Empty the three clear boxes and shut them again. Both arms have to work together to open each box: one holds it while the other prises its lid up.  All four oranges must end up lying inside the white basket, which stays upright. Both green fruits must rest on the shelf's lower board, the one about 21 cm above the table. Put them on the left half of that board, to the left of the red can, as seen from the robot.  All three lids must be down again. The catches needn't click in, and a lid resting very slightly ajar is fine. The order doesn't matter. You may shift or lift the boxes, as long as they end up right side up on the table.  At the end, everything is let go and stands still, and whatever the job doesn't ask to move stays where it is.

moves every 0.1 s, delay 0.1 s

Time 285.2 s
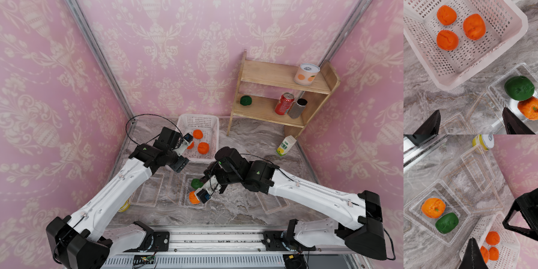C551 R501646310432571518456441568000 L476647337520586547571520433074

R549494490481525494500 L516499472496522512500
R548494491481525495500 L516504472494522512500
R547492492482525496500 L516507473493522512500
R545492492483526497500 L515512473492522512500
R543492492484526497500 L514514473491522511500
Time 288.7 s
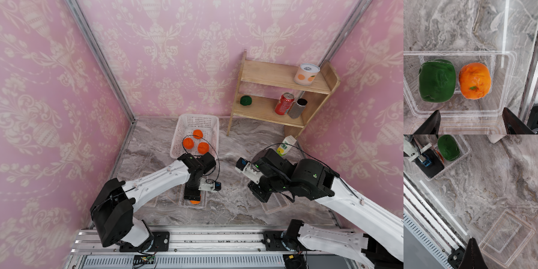C551 R545645302472593522566502575000 L492675309502600499494499400074

R500502500
R500502500
hold
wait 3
L501511498500500500494
L503521495500500500494
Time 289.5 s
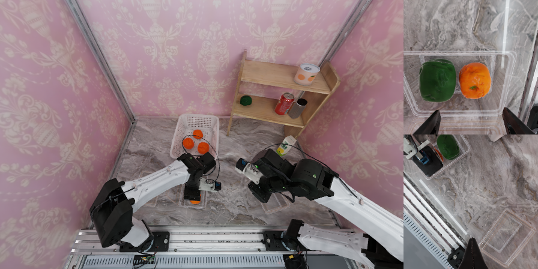C551 R546645302473594522566502575000 L492675309502600499494499400073

L504527495500500500495
L508526499
L510525504502499498500
L509526505502498498500
L508520505
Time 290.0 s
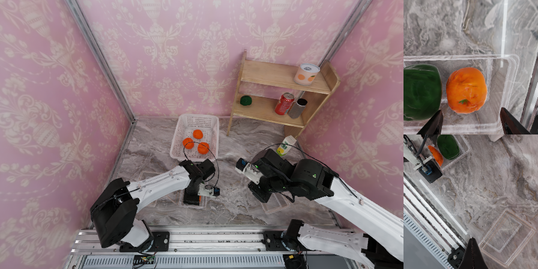C551 R546645302473594522566502575000 L491684306501600498493498400068

L507519505
L508517505
L506519504
L505516503
L505515504
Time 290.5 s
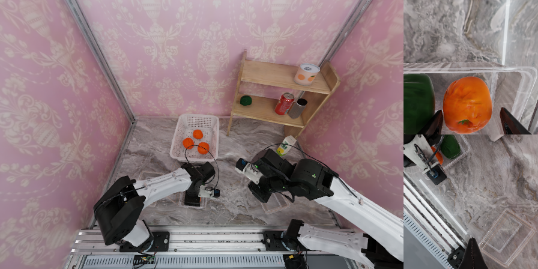C551 R545645302473594521566502575000 L492689307501600499494499400068

L505514504
L504516503
L504516502
L504515503
L504512503
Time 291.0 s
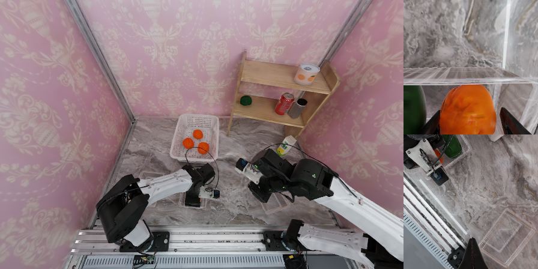C551 R545645302473594521566502575000 L492692307502600499494499400068

L504509503
L503508502500499500494
L503508502500499500494
L503507501499499501489
L503507501499499501489
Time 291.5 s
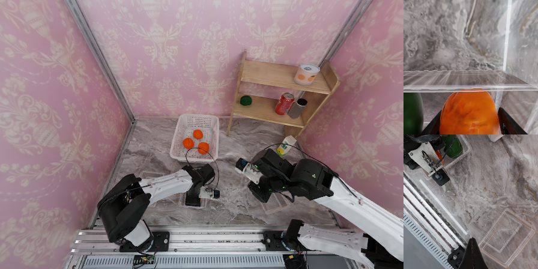C551 R545645302473594522566502575000 L492693307502600499494499400060

L503505501499499501489
L503504501500499500489
L502504501500500500489
L502504501500500500489
L502504501500500500494
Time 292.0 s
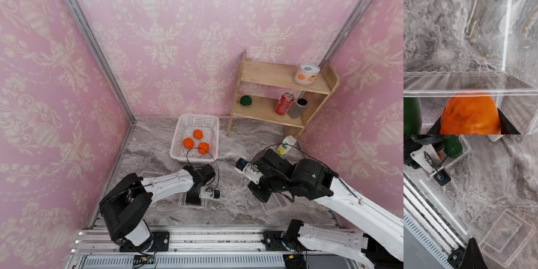C551 R545645302473594522566502575000 L492693307501600499495499400053

L501504501500500500494
L501504501500500500494
L501504501500500500504
L501504501
L501504501
L501504500
L501504501
L501504501
L501504501
L501504501
L501504500
L501504500
L501504501
L501504501
L501492501
L501481500
L502470502
L501460501
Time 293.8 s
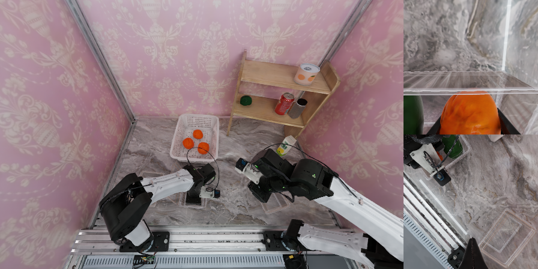C551 R545645302473594522566502575000 L493691308501600499495499400053

L499455500
L497452498
L495455500500496499500
L493459503500493499500
L492464507500490499500
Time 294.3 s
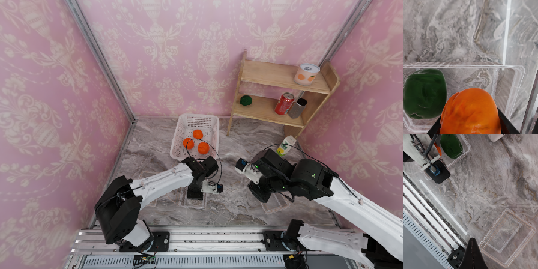C551 R545645302473594522566502575000 L495678309503600500496500400053

L492466510500488498500
L492465517501485496500
L492464523501483496500
R489505505500495501500 L492464529501481495500
R477511510499491502500 L492467533501480496500
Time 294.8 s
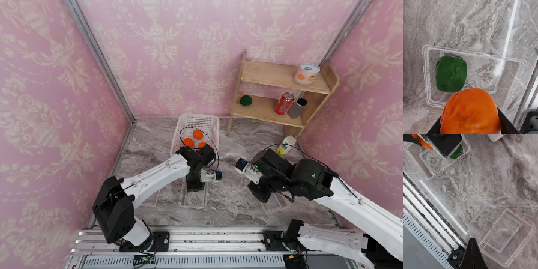C551 R545646302472594522566502575000 L494666319507600504515502401053

R473513512500490502500 L492476528499482497500
R466515513500488503540 L492482526498484498500
R462514514501486505540 L492483526499484497500
R457515515501484506540 L492481529500484496500
R466511510501486505533 L493484521500488497500
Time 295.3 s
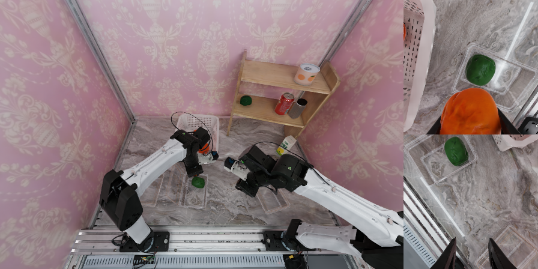C551 R535653309470594517557503582046 L492660332510599506536502407054

R465510509501486505526 L494485522500488497500
R463510510501485506510 L494487524500487497500
R457514513501483506500 L493486532500484496500
R464508509502486506500 L493488524501487497500
R462505510503485508500 L493490524501487497500
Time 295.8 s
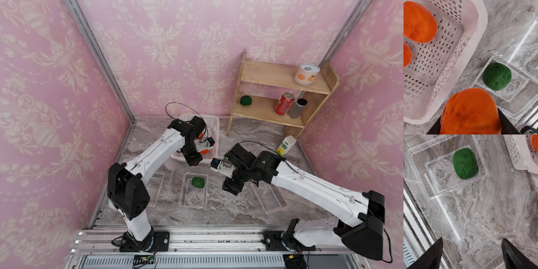C551 R524662314467594512545505589072 L490657344513599510552502414054

R459505510503485509500 L494491524501487496500
R453511512503483508500 L494490532501485495500
R461509508502486507500 L493492526501487496500
R462510506503485507500 L493494524501487497500
R461510506503484508500 L494496523501486497500
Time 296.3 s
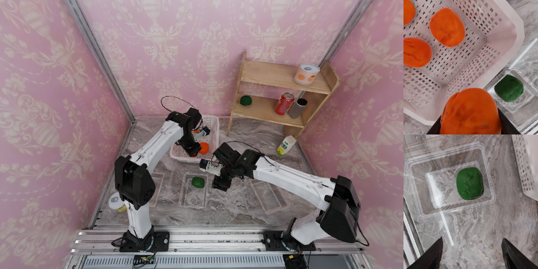C551 R513668319462592509533505594072 L488656354514598512564500423054

R456516508503482508500 L495496529502484496500
R464513504502486506500 L494497523502487497500
R467515502502486506500 L494503526502484497500
R467516501502486507500 L495508531503480497500
R472511500501488506500 L496517536503476497500
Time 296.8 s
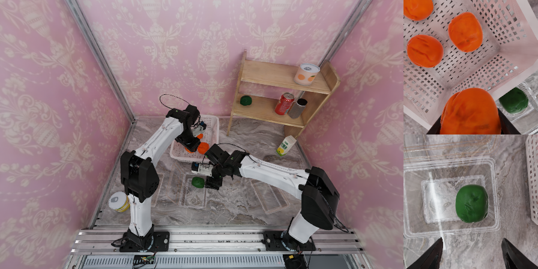C551 R504677322458591505519503598072 L487659362514598514577498436054

R479505498501491505500 L495525537503474498500
R485495496501494505500 L494518529504479499500
R486491495501495505500 L495521524504481500500
R488492495500495504500 L495525521504482500500
R489492494499496504500 L494522516503486501500
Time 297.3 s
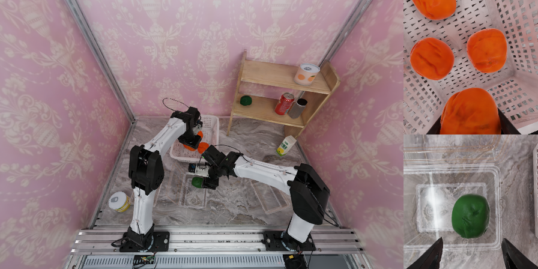C551 R501680323456590504514503599072 L487669370513598517590496457054

R491494495499497503500 L494528513502491502500
R495497496 L494529512503495501500
R499500498 L494520510503497501500
L495520510503497501500
L495518512504498501500
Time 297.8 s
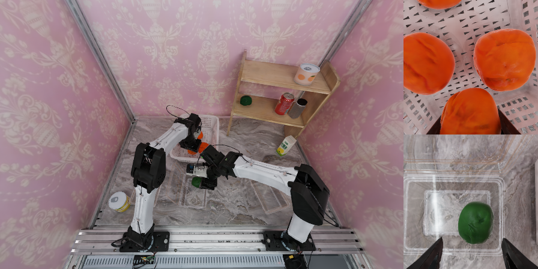C551 R498679322454589502511504599072 L487681371511598516593496462054

L495520510504498501500
L494516509503498501500
L494513509503498501500
L494509509503498501500
L494509508503499502500
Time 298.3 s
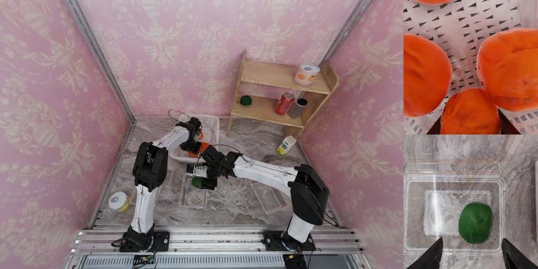C551 R498679322453589502511504599072 L487687372511598517593496463054

L493510507502499502500
L493511507502499502500
L493510506
L493510506
L493506506
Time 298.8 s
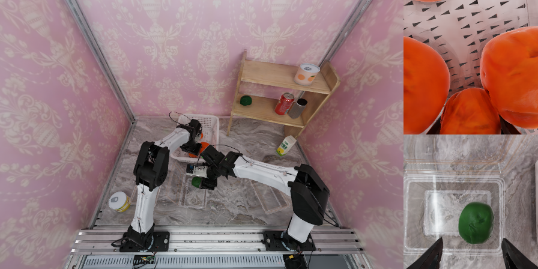C551 R498679322453589502511504599072 L487691372512598518593496463054

L493504506
L493503505
L493503505
L492503505
L492503504
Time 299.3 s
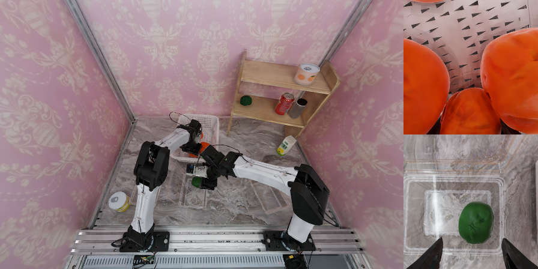C551 R498679322454589501511504599072 L488691373512598518593496463054

L492503503
L493503502
L494503501
L494503500
L495503499
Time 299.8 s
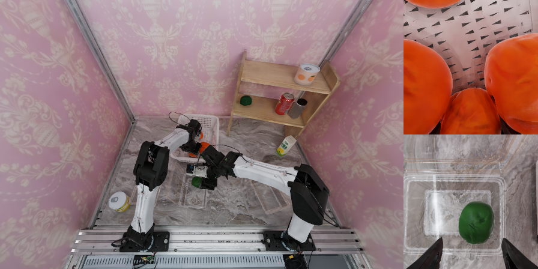C551 R498679322454589501511504599072 L487691374512597520593496463054

L495503499
L495503498
L496503498
L496503498
L496503498
L496503498
L497503498
L497503497
L497503497
R495506501500502498505 L497503497498500501518
R491513501500505497505 L497502497499500501518
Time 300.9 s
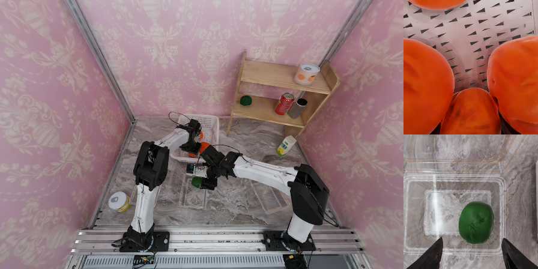C551 R498679322454589501511504599073 L486691375511597521593497464056

R487517503500508496500 L499502498499500501512
R484517502500510496500 L506495500
R485513504501508498500 L511476501501501496500
R488510505502506500500 L510461501501501496500
R492509505502504501500 L508447501502501496500
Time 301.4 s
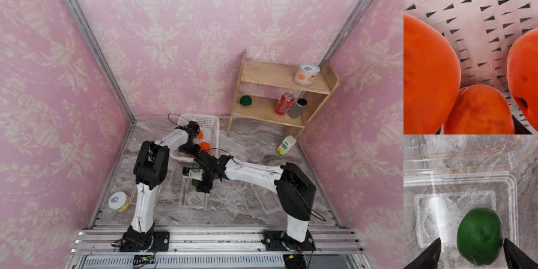C551 R495687321460592502517505598076 L483693374506598518594501465070

R493508504502503502500 L507443499502501496500
R494507502502502502500 L506451496502501497500
R496508500 L505451495502501497500
R497510498 L505452496503501496500
R498511497 L505453497503501496500
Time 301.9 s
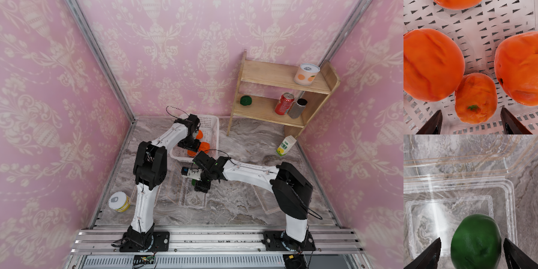C551 R493689323459591505520503598076 L483682374506598517594501465070

R498511497 L506455497504501496500
R499508498 L506462497504501496500
R499509497 L506468497504501496500
R499511497 L506472498504500495500
R499513496 L507472500505500495500
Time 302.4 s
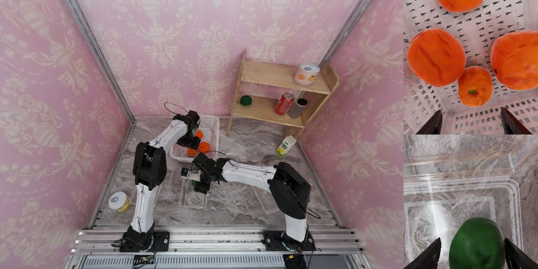C551 R492691323459591505520503598076 L483678373505599515594501465070

R499514495 L507472501505500495500
R499513495 L508472502506501495500
R499512495 L507475502505501495500
R499510497 L506483501504500496500
R499507498 L505494500
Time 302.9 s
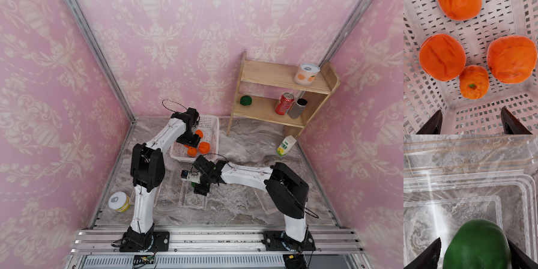C551 R492695321459591505520503598076 L483670374509597521594499465070

R499505498 L503503499
R499504498500501500494 L502506499
R500504498500501500494 L501506500
R500504497500501500489 L501506500
R500504498500501500489 L500506500
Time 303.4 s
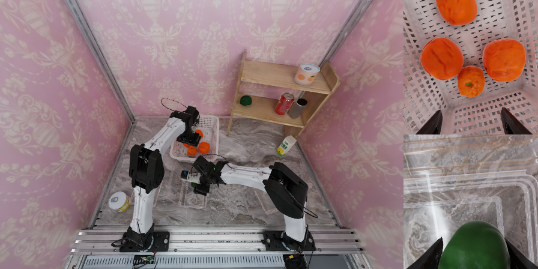C551 R492695321459591506520503598070 L484669374510597521594498465070

R500502498500501500489 L500506500
R500500500500501500489 L499506499
R500500500500500500489 L499506499
R501500500500500500489 L499506499
R501500500500500500489 L499506499
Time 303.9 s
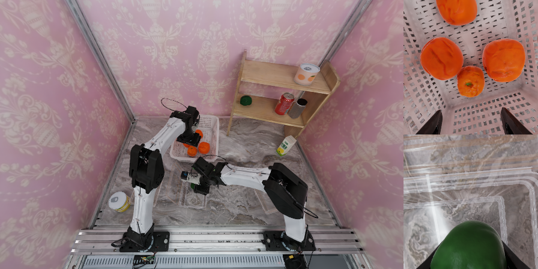C551 R492696321459591506521503598057 L484669374510597521594498465070

R501500500500500500494 L499506499
R501500500500500500494 L499505499
R501500500500500500494 L499505500
R501500500500500500504 L500503500
hold
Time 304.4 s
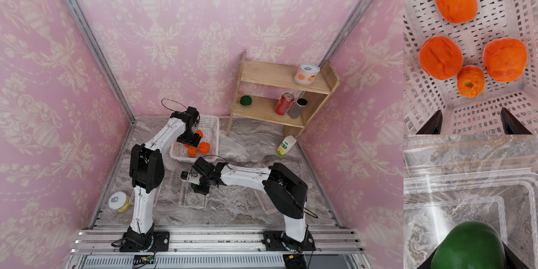C551 R492696321459591506521503598057 L484670373509598520594498465070

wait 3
R500488500
R500476500
R502462500
R502448501
R503437503503501503500
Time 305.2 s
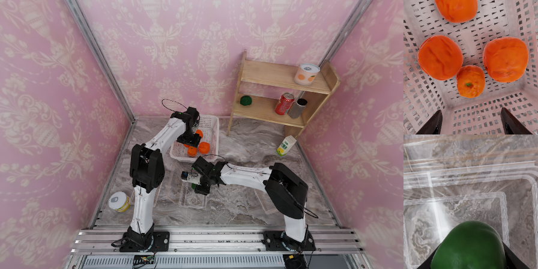C551 R493693320462592504521505598057 L484670373509598520594498465070

R505432505504503504500
R505448504504503503500
R511453507505507503500
R516455510506511503500
R520449513508514504500
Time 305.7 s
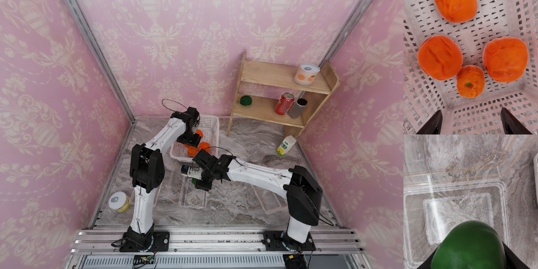C551 R495678320460591508524502597057 L484670373509598520594498465070

R524446519510516505500 L497493493501500502500
R528450522510518505500 L494486485502499503500
R529458522509518504500 L493480480503498504500
R535460526509521504500 L489461472508497505500
R539459529510523505500 L485444466512496506500
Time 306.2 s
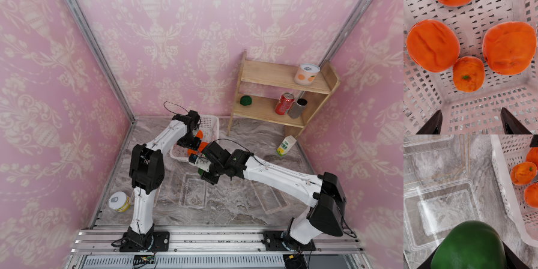C551 R504662327459587526543493590057 L483672367505598517594501465070

R540460530511523505500 L483441462513495506500
R538461530511522505500 L482446463513495505500
R533466526510520505500 L481459466510494506500
R533470526509519505500 L480468465508494506500
R534471526509519505500 L481471464508494506500
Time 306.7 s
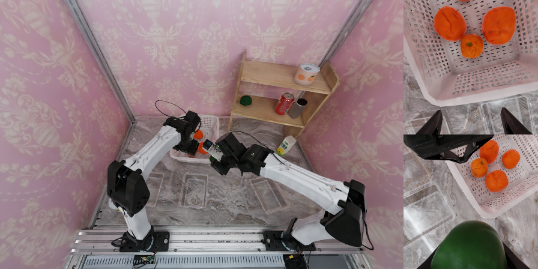C551 R517652337465583544564486576057 L480655353499596529595511469070

R532470526510519505500 L481471464509494505500
R532469527511519506500 L481470462510493503500
R532469527511519506500 L481473460510493502500
R532469528511518506500 L481477460509493502500
R532468529512519507500 L482482459508493502500
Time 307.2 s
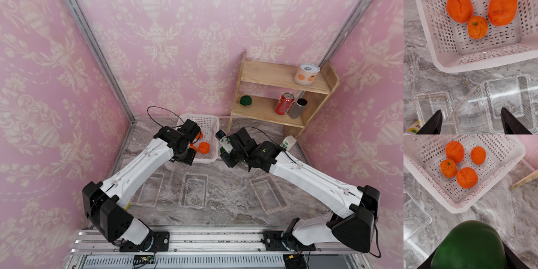C551 R528647344473579555578483561057 L476648338494593536595516474070

R532467529513519507500 L482486459509492501500
R531467528513519507500 L481489459508492500500
R532467529513519507500 L480493459509491499500
R533468530513519508500 L479496460510491498500
R532467529513518508500 L479500463510491498500
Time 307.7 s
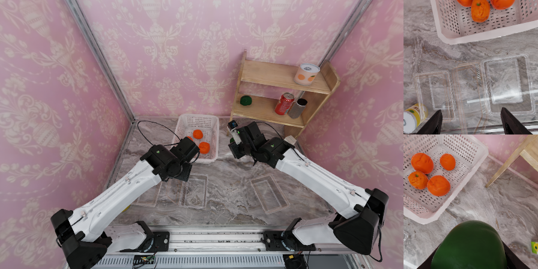C551 R540643354484573566589482542057 L472646321493590542596517480070

R534466531514519508500 L480506473510490498500
R535465533515520508500 L481511484511488498500
R531466530515518508500 L483512492510489499500
R531467533515519508500 L489505499509492499500
R531468536515519508500 L494496504508494498500
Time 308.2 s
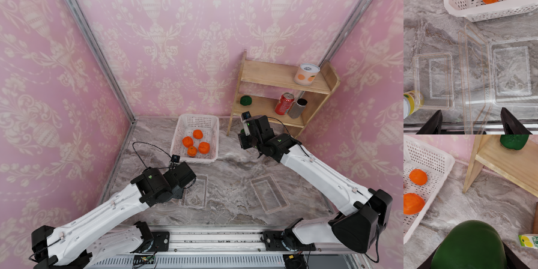C551 R553639363496567574597484520057 L466652309489588547598518488070

R528470535514518508500 L497492506507496498500
R529472538515519508500 L496493505506497498500
R529472540515519508500 L496493504505498499500
R528472539515518508500 L496493504505499499500
R528474542516518508500 L496494503504499500500
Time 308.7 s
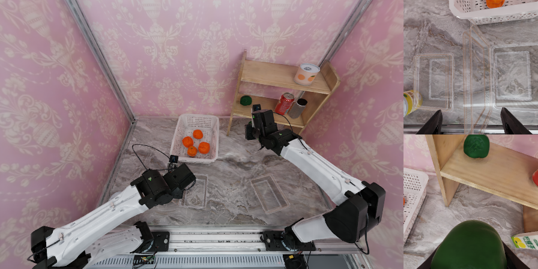C551 R565637376510560579599489495057 L466651310489586550598517493070

R528476543516518508500 L497496502
R528477546516518508500 L498499501
R526480548516516508500
R524482549515513507500
R517481537513509506500
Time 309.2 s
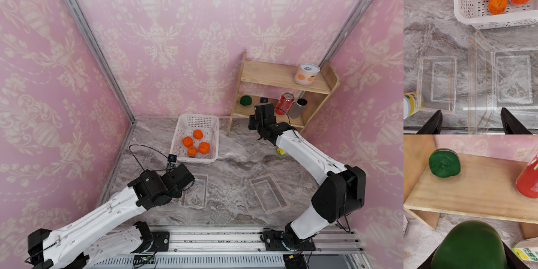C551 R574639391522554581597496477057 L465650310489584553598517494070

R514482536512506504500
R512483536511504503500
R513483543510503503500
R514487545508502502500
R513487544507500502500
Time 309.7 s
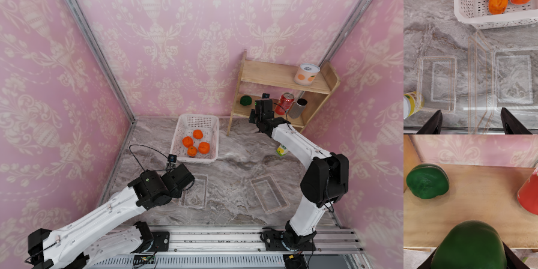C551 R579641404525551582596500471057 L465650310488584552598517494070

R511487541507499501500
R511492533505499500500
R508489527504499500500
R506490523503499500500
R506490521503499500500
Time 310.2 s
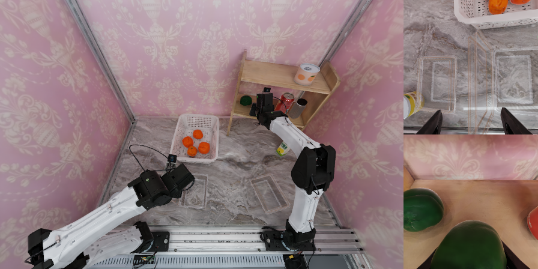C551 R582640415525549584595502470057 L465650310488584552598517494070

R507491518
R507491515
R505491512
R505493511
R505495510
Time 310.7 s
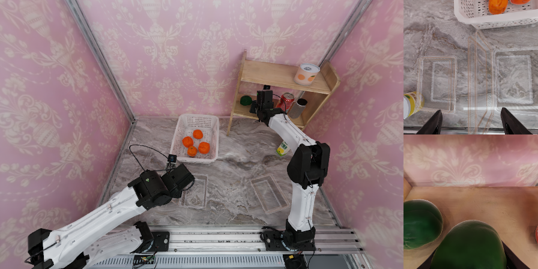C551 R583640420524549584596503471057 L465650310488584552598517494070

R505497511
R506498511
R505498510
R505498508
R505499507
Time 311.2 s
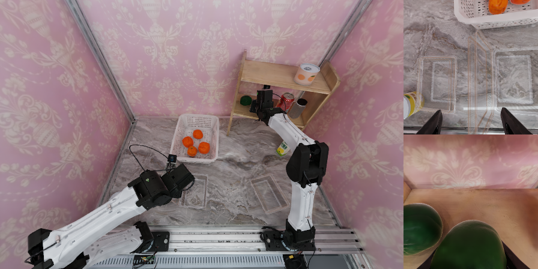C551 R584640421524548584595503470057 L465650310488584552598517494070

R505499507
R505499507
R504498507
R504499505
R502499503
hold
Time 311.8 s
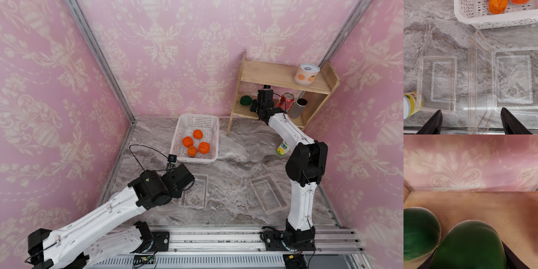C551 R585640423524547585596503471057 L465650310488584552598517494070

hold
hold
hold
hold
R500499500500500500518 L499508505500500499495
R500499500500500500518 L498516510499500499495
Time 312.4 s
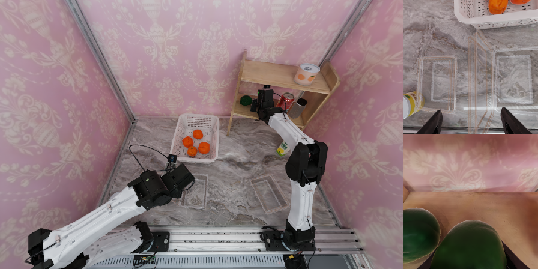C551 R585640423524547585596503471060 L465651310489584552598517494069

R500499500500500500512 L499523514500501499494
R500495499 L501524518500501498494
R498489492 L503522519501502497494
R495485485 L504520521502502496494
R492485474 L506512516502503497494
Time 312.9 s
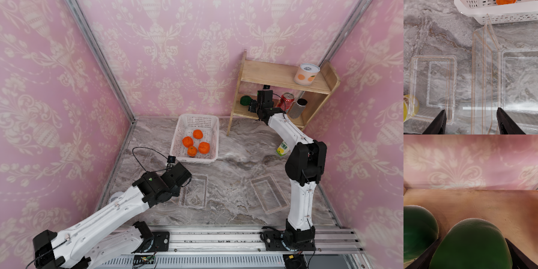C551 R585643423524549584596502471074 L462661315487585550599517496058

R489481463 L507505511502503498494
R488474458504501500500 L511498507502503504494
R484471458506501501500 L513497504501502509494
R483473457507501501500 L514495504501502515494
R485476455507502501500 L514489505504500517494
